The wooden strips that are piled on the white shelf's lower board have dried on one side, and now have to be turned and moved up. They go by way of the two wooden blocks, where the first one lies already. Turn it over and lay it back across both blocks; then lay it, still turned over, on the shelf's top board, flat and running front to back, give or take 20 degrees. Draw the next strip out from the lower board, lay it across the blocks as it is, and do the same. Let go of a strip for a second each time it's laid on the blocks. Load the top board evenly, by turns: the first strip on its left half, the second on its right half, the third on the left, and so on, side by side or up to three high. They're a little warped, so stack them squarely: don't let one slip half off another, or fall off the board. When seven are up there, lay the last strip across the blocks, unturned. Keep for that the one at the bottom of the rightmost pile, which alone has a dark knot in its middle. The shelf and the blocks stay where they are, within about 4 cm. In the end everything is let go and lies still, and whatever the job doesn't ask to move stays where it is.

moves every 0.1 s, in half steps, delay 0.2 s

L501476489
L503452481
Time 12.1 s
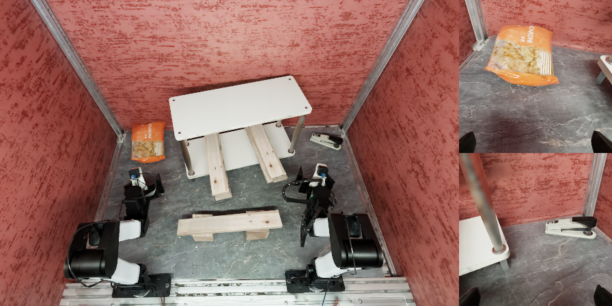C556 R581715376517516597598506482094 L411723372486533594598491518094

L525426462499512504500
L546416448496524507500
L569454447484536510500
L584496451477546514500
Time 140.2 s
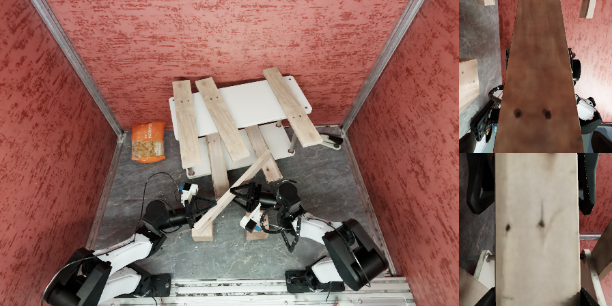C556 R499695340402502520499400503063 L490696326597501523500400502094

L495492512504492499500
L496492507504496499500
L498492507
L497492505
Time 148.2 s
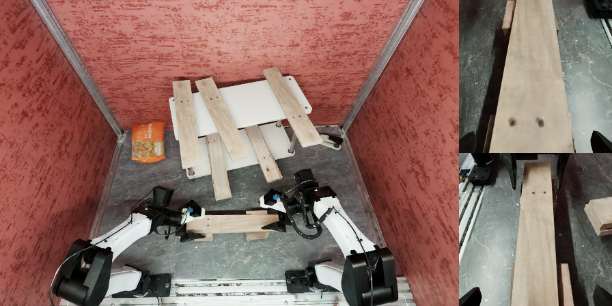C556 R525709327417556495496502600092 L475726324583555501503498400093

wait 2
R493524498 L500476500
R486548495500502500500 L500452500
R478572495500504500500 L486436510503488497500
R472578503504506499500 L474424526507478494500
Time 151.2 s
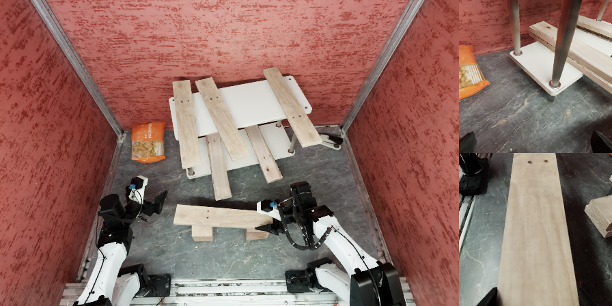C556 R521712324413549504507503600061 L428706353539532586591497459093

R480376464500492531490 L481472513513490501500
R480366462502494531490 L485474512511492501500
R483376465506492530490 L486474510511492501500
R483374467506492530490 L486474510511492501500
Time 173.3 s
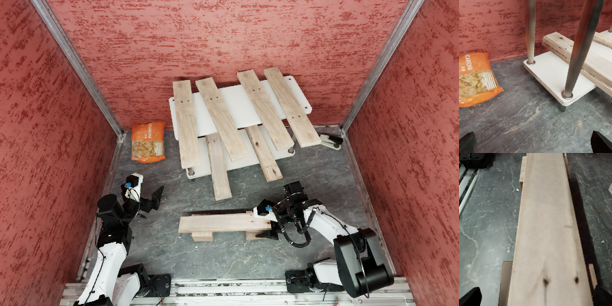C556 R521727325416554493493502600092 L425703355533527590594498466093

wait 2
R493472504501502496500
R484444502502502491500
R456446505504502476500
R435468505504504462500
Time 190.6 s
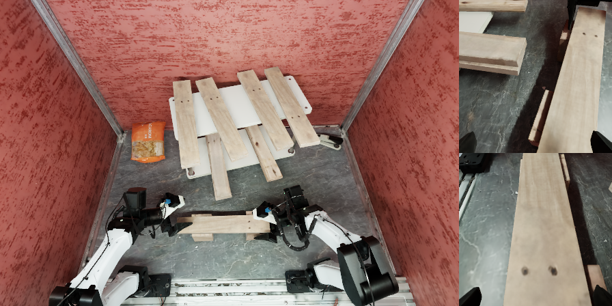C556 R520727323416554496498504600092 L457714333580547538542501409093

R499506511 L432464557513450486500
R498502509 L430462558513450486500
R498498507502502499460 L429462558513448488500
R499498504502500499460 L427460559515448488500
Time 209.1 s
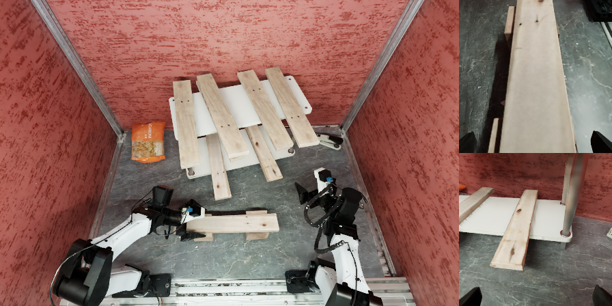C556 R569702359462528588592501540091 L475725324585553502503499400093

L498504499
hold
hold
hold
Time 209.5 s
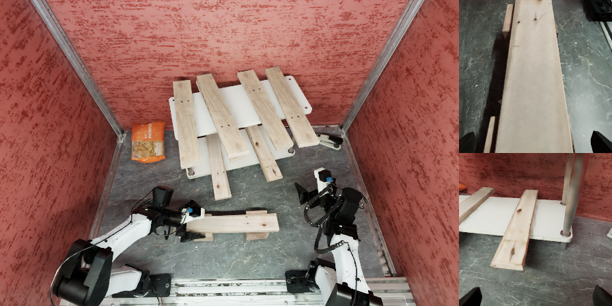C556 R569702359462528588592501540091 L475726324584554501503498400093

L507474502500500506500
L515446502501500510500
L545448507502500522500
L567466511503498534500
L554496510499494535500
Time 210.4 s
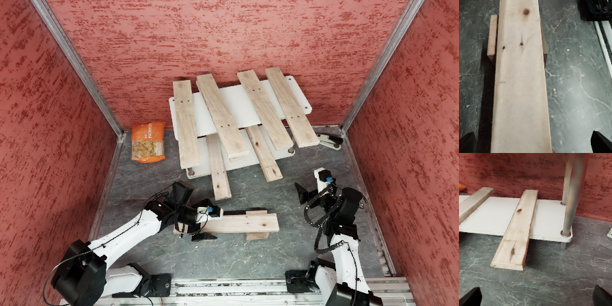C556 R569702359462528588592501540091 L488720321573568496498497400093

L555524527504484545500
L548522527504488538500
L531542523505490528500
L506560521505490519500
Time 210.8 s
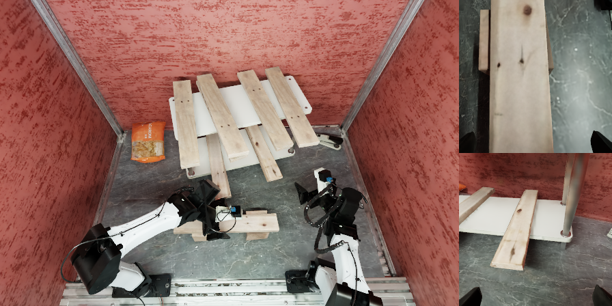C556 R569702359462528588592501540091 L501722321556583496499496400093

L497550521506490513500
L501534518506494507500
R493498498497498505500 L505512517507494502500
R487498497494496508500 L509504518508496500500
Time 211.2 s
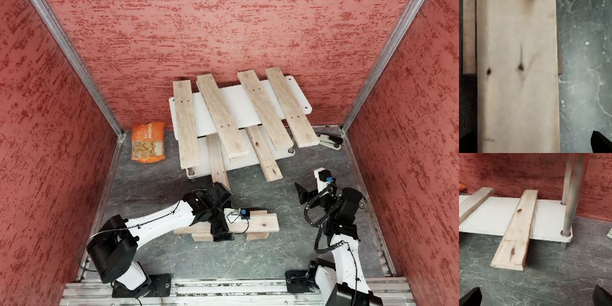C556 R569702359462528588592501540091 L500729322548587497503495400093

R474496495488494516500 L507504517508496500500
R465492493483492521500 L506506515506498500500
R459486492478490526500 L506506513504498501460
R457478495477490529500 L504506507502500501460
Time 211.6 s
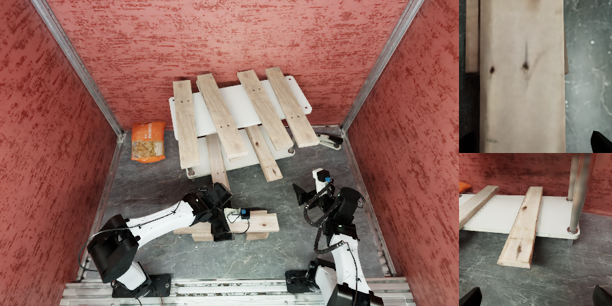C556 R566704358458531585591507542091 L501729323549587499504497400093

R455474495477490529500 L503478505502500499474
R452478492473488530500 L502452501500500500484
R452482490471488530500 L499434502513506494484
R454484489471490530500 L498418507526512489484
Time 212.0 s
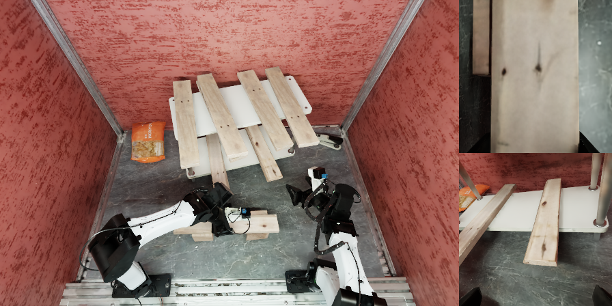C556 R558703356447534578585526546091 L501729324548588500504498400064

R453484488471490532500 L494418508540518481490
R453484486471490532500 L494422510549522475490
R453480486471488532500 L492436510553524474490
R453478486473488532500 L501442518555526473490
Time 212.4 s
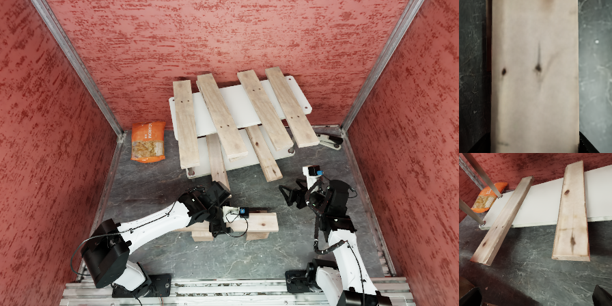C556 R550703353438537569577545546091 L498722324551586508500509400064

R452476484473488532500 L507436525558526470490
R452476482473488532500 L512428528562526467490
R451474480473488532500 L514422529566526466490
R451474480473488532500 L513418534566526466490
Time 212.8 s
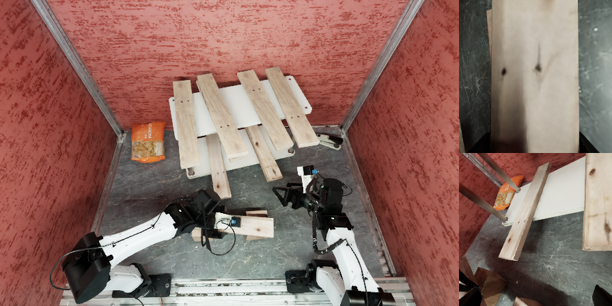C556 R542702350428536559566563542091 L495721323558580517489528405064

R451474480473488532500 L512414536567524464490
R451474480475488531500 L512412536567524464490
R451474478475488531500 L513410532566526462490
R452478475475488531500 L514404529568528461490
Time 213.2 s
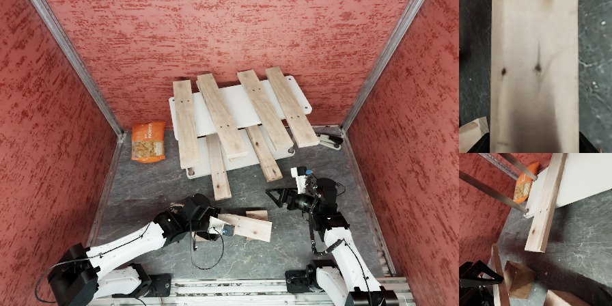C556 R534701346419533549553578535091 L493719325566569528483550415064

R453484471473488532500 L515402525568530459490
R453484471475488531500 L516398523570530459490
R453480469475488531500 L516394521570532459490
R453474469478490533500 L515390519572532460490
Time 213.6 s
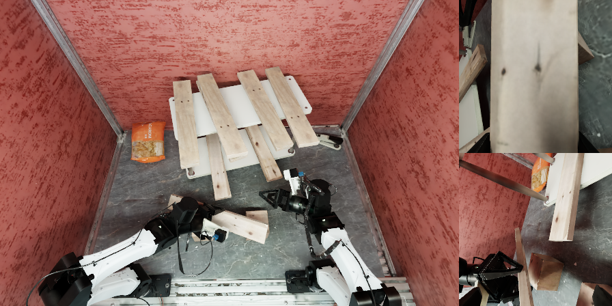C556 R526700340412527539538589525091 L491717327575556534480569430064

R454472469478490533500 L513386517574532460490
R454470469480490532500 L511384511576532459490
R459466471482492532500 L511386510574532460490
R463466477485494529500 L510388506571530463490
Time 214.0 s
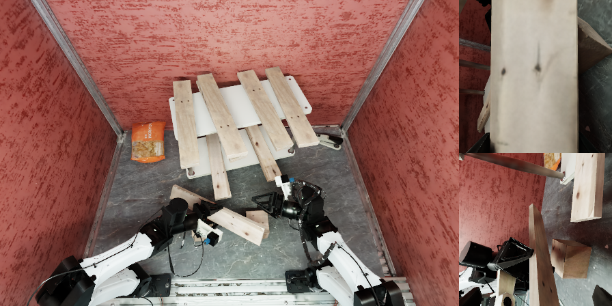C556 R518700334406519529523596512091 L489713329584541536481584449064

R471470485488498526500 L511394503566528466490
R478472494491500521500 L511404501558524470490
R483474498494504518500 L508414500552522472490
R486476502498504515500 L504420499549520475490
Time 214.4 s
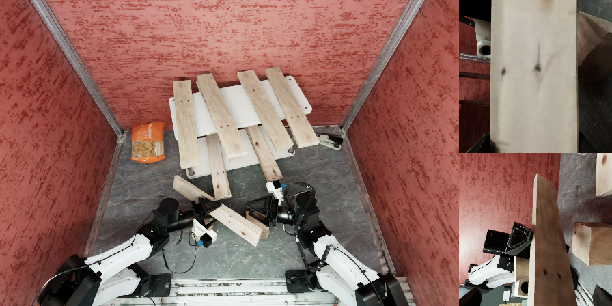C556 R512698328403511521511599502091 L489707331591525534486594468064

R486478504500504515500 L501422498547518475490
R491482506501506512500 L503426497542516479490
R491482506501506512500 L503428495542514479490
R491480504501506512500 L501430496540514481490
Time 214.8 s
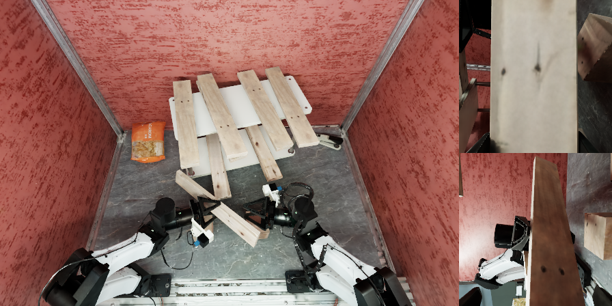C556 R510697325402506518506600497091 L489704331594516531491597479064

R491482506503506510500 L499436498537512482490
R496484509504506507500 L499440498533508485490
R502484514505508505500 L499444496527506487490
R502488514505508505500 L499448496526506489490
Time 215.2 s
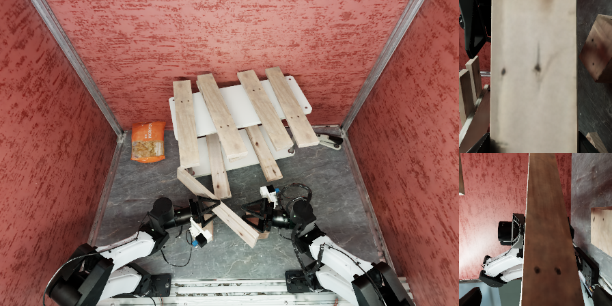C556 R508697324401504517503600495091 L489702331595511528493599485064

R502488514507508504500 L499450496524506489490
R502488514507508504500 L499452498524504489490
R503492512507506502500 L500454500520504491490
R502494508504504501500 L500460500516502492490
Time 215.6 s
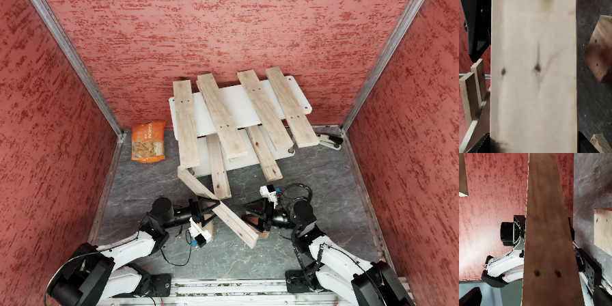C556 R508696325402502518501600496091 L489700331596508527495599490064

R502498506 L500470500513500493490
R501500504 L501478502509500496490
L501490504
L501496504
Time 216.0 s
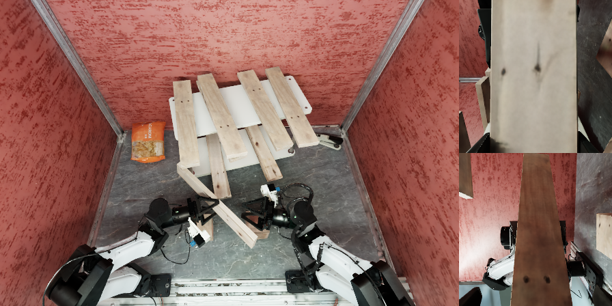C556 R508695326402501520500600497091 L489696330597502526498600497064

L501498504
L502498506
L501498504
L501500504
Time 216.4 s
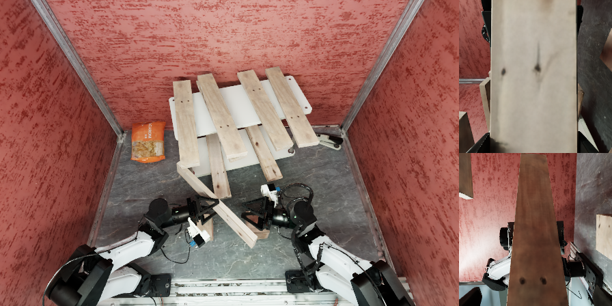C556 R508695326402501520501600497091 L489695330597502526499600498064

L501504502
L501504502
L501504502
L501504502
L500504500
R486496477 L500504500
R474494455502500501500 L500504500
R460494449 L500504500
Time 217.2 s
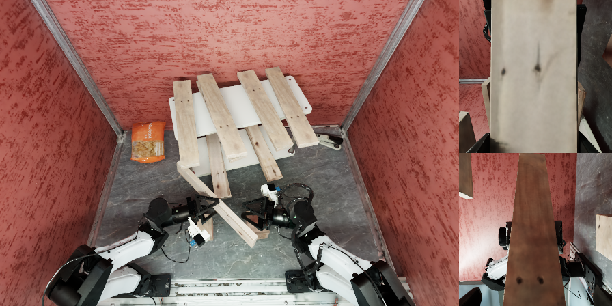C556 R508695326402501520501600498091 L490695331597501526499600499064

R457506462 L500504500
R471518491495510495500
R489518507495512495500
R502512514497512497500
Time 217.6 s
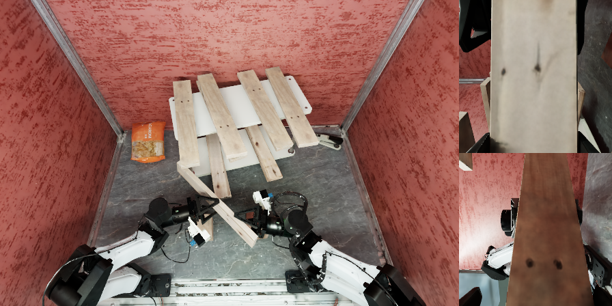C556 R500693315401499515499600501091 L490695331597502526499600498064

R503508510499508498500
R504508507499506498500
R503508503
R502508501
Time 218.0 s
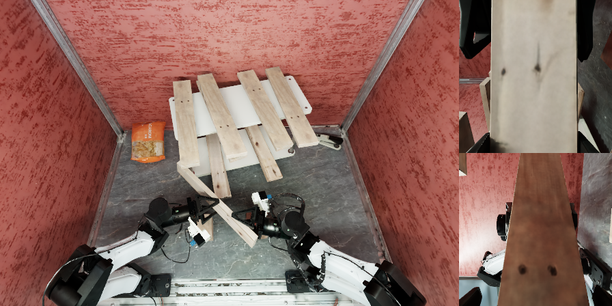C556 R500693317402500519500600501091 L490695331597502526499600498064

R502506499
R501504498498500499460
R499500498500500500460
R499500498500498500474
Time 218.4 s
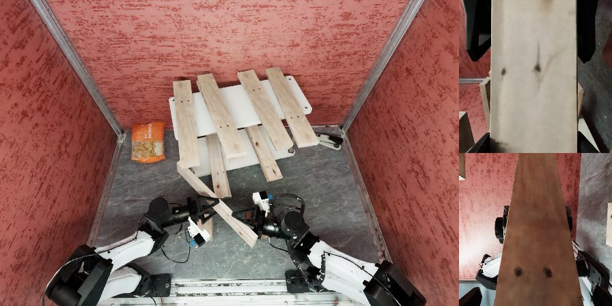C556 R500694318402501521501600500073 L489695331597502526499600498064

R499496498501498502482
R499496498501498502482
R499498498501498502482
L500502500500500500531
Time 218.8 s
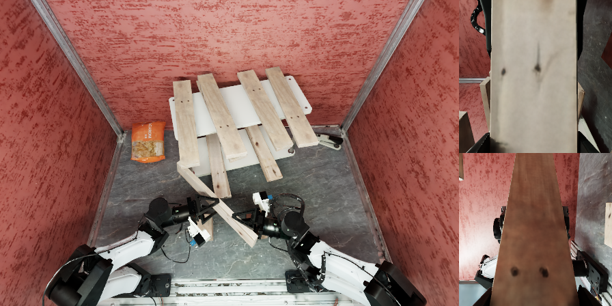C556 R500695318402501521501600500066 L490695331597502526499600498064

L500502500500500500531
R500494500 L500504500498500501521
R498478501505500505490 L498506501
R498478501505500505490 L498506501
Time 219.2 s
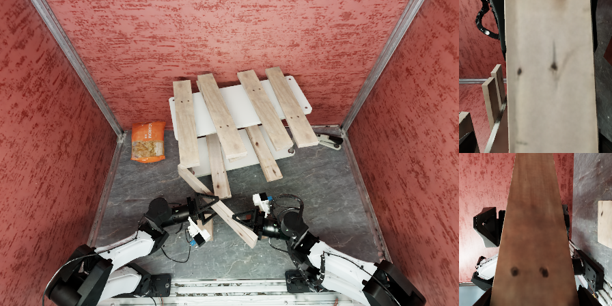C556 R501697318402504521503600497066 L490694331597501526499600499093

R498480501505500505490 L500506500
R498480501505500505490 L477506492
R498480501505500505490 L452506484
R498480501505500505490 L427504476494498500500
R498486501 L419506466492500500500
R499492502 L419510459485504500500
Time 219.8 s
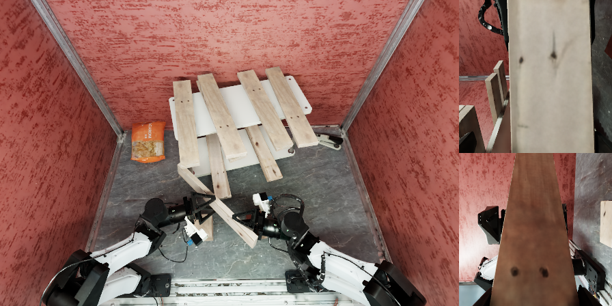C556 R501696318402502520502600499066 L483692331595499530500600501093

R498492501 L449526464480508501500
R502494501508498500490 L460520473464506495500
R505498503516496498490 L461504485451500488500
R505498503518494497490 L462502496451496488500
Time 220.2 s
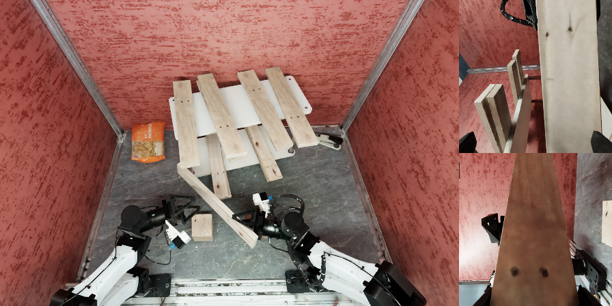C556 R501696318402502520502600498066 L472686327595494532503600507093

R509504504530490494490 L460486498450492482500
R514510505539486492490 L460478506445492479500
R511506503538488494490 L466484511448492483500
R512502497544484495490 L464474512449490478500
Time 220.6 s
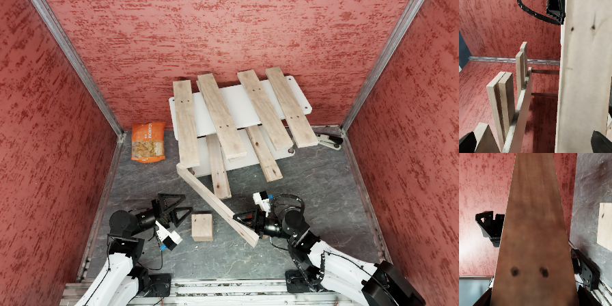C556 R502698319402504518505600506066 L464680327591491539512599495093

R513500494550480493490 L460472513444490476500
R513500494544482495490 L466482511451490480500
R514504496548482494490 L462476514448490476500
R515512494551478491490 L459474517443488474500
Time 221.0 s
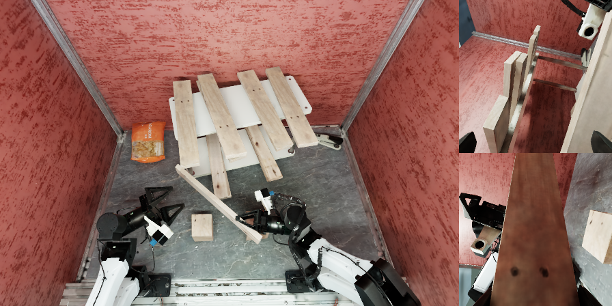C556 R504699320401506513509597523066 L457671329587488549522596484093

R518518497557476487490 L450470522440482468500
R520522497558476485490 L450470522439482466500
R521528492556474483490 L452486521436480463500
R522538490553474482490 L451496525436480461500
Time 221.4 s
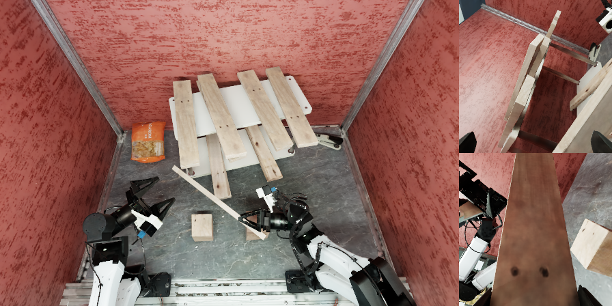C556 R507699321401507508510587548066 L450662331580487559535589472093

R524544489549474481490 L453508525438478461500
R524548489546474479490 L452516529438476461500
R526548487544472480490 L452526529440474460500
R525550483542472480490 L454532529440472460500
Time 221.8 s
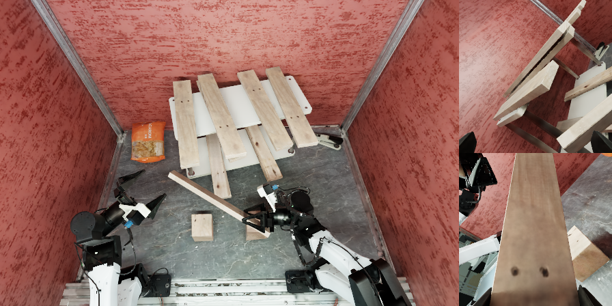C556 R510701323401513504512570570066 L444658333573490568549577459093

R527552478540470481490 L456546528442472461500
R528552474539470482490 L458552528442470461500
R530550471537470482490 L460564527445470463500
R528548466533468485490 L462570527445468463500
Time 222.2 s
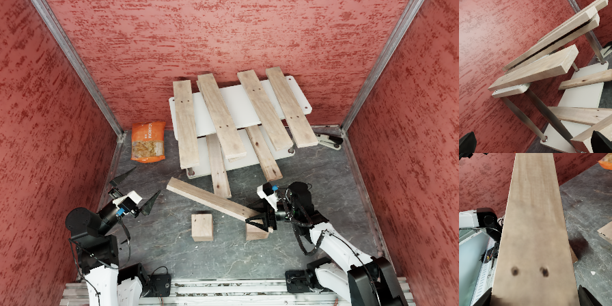C556 R513706327403525502512541590066 L437661337561496579567555451093

R530546463531470486490 L463576526447468464500
R530544465529470486490 L465582524447470464500
R528548466526474483490 L467586523447470464500
R527552468524476481490 L469594523447470464500
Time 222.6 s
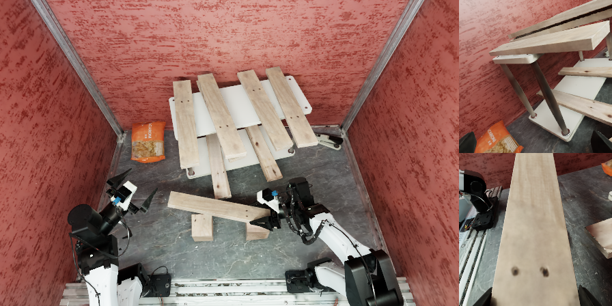C556 R516709328406533499505517598066 L432667340550504587580537453093

R520562466507482480490 L473610530450474466500
R516568467494488477490 L473624538453476469500
R510564468482492480490 L477620537457480472500
R508554467477494483490 L483602538470484481500
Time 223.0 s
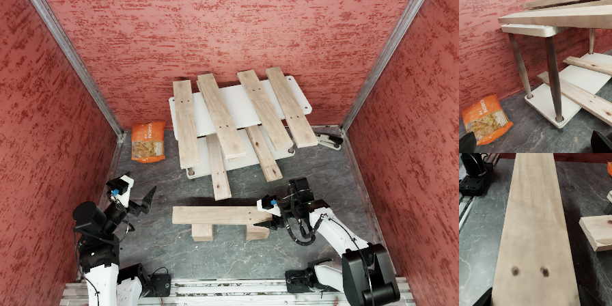C556 R520717329411546501497492600066 L427678344538517591591513460093

R505546464474494488490 L490578534485490490500
R502536462473496493490 L494564531492494494500
R502530460474496495490 L495554526497496495500
R500524461472496497490 L497542521
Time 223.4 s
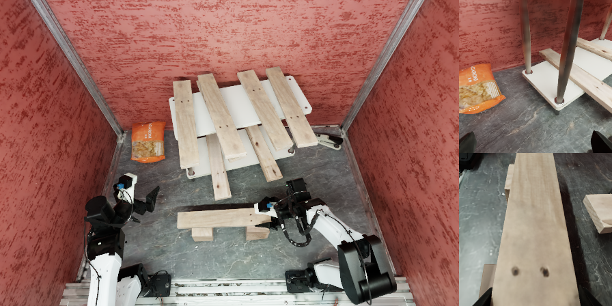C556 R521723330416554501496491599066 L425691349534526590593501465093

R499522459471496499490 L502530514
R499518459471498501490 L503524512
R499512459472498503490 L504526509
R499512459472498503490 L504530507
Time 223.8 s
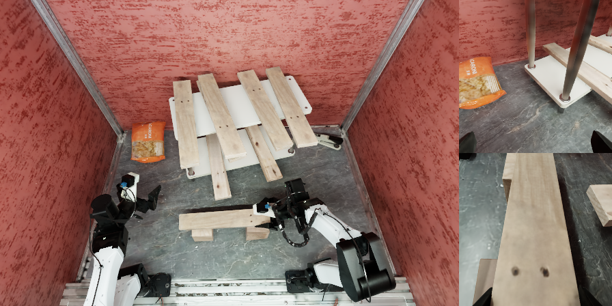C556 R521725330418557502495490599066 L424697353533527591594499466093

R501512456470498504490 L504534507
R501512456470498504490 L504534507
R501512456470498504490 L506534507
R501512458472498503490 L507528502
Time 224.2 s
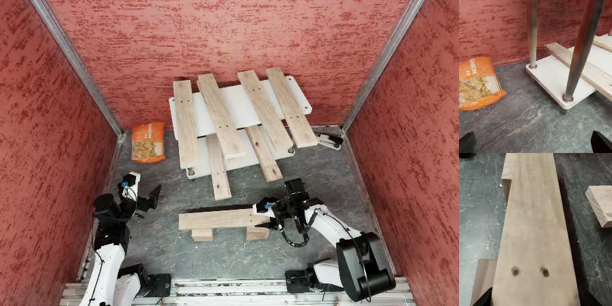C556 R521725330418557502495490599066 L424700355532526591594499467093

R500512463476496502490 L506522500
R502510468482498503490 L505518497
R501508479488498501490 L505520497
R501504487494498500490 L505522497495500497500
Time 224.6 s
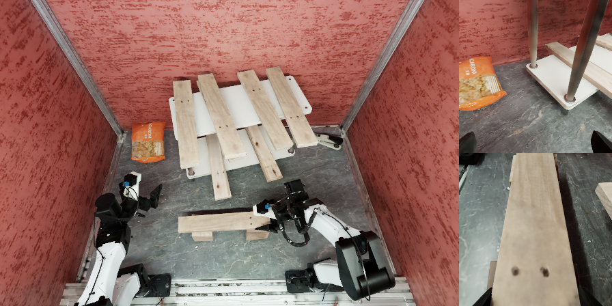C556 R521726327417556496495499600066 L424700356532526591594500467093

R501500498498500499528 L505522497493500498500
R501500502502500499528 L505520497493500498500
R501502504504500499520 L501514498
R504506507505502495500 L501510498
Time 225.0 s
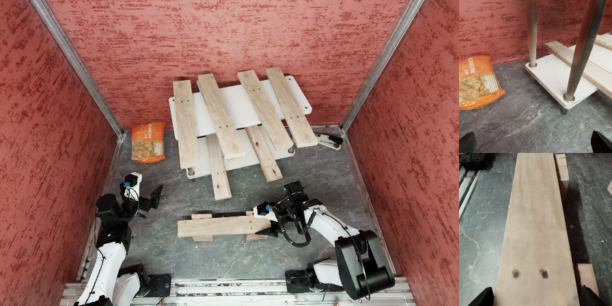C556 R521726324416554493494504600082 L424701355533526591594499466093

R504506507505502495500 L501508498
R504506507505502495500
R504506507505502495500
R504506507505502495500
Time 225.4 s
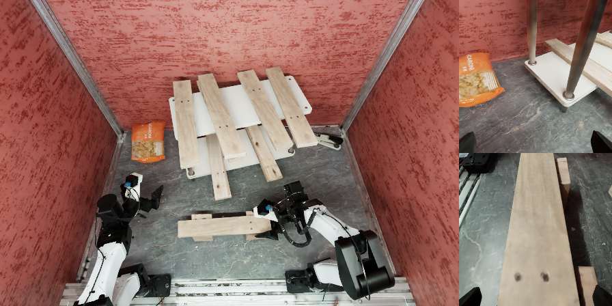C556 R521725324416554492493504600092 L425703355533527591594498467093

R504506507503502495500
R503504505
R503502503
hold
hold
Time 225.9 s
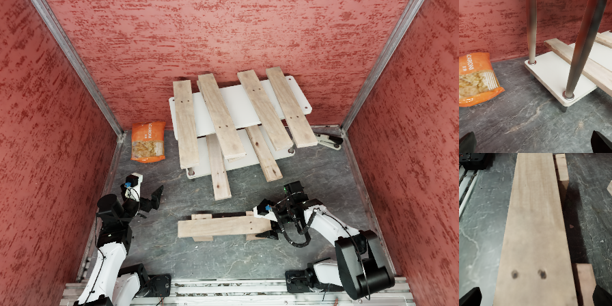C556 R521726325417555494494503600092 L425703355533527590594498467093

hold
hold
hold
R499504496
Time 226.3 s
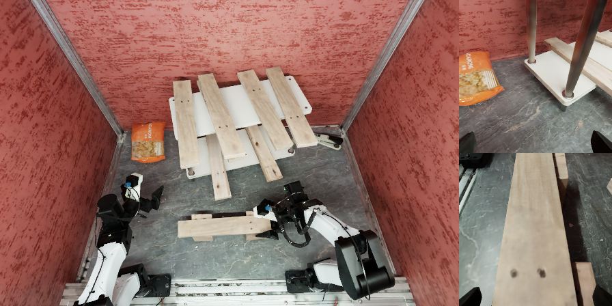C556 R521726325417556494494503600092 L425703355533528590594498467093

R499512490
R499512490
R499510488
R498504492
R498504494
R500504494
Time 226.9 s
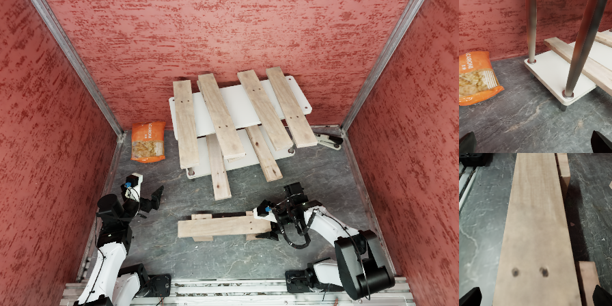C556 R521727324417556494494501600092 L425703355533528590594498467093

R500506492
R500504494
R499502496
R500500500500500500460
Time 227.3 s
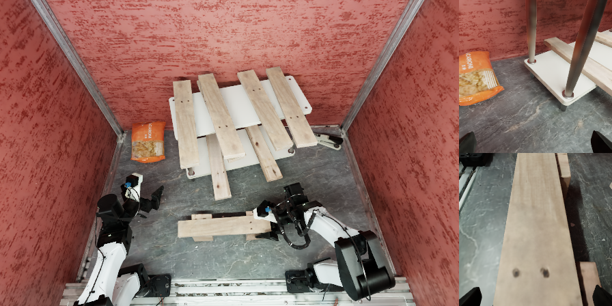C556 R521728324417556494494502600092 L425703355533528590594498467093

R500500500500500500460
R500500500500500500474
R499500498500500500483
R499500498500500500482
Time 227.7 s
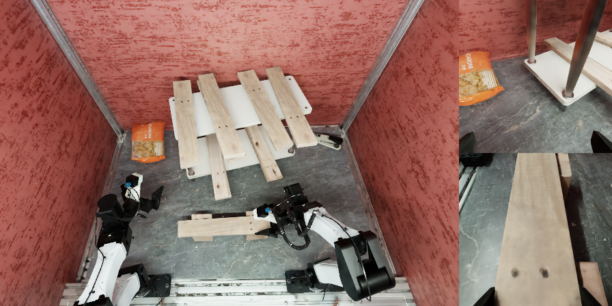C556 R521728324417556494494502600065 L425703355533528590594498467093

R499500498500500500482
R499476498500500506490
R499452498498500515490
R498422499498500523490
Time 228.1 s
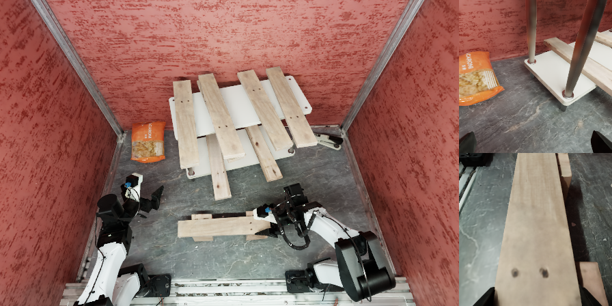C556 R521728324417556494494502600065 L425703355533528590594498467093

R494396500500500531490
R486376504501498537490
R482362501502496541490
R482358494500496539490
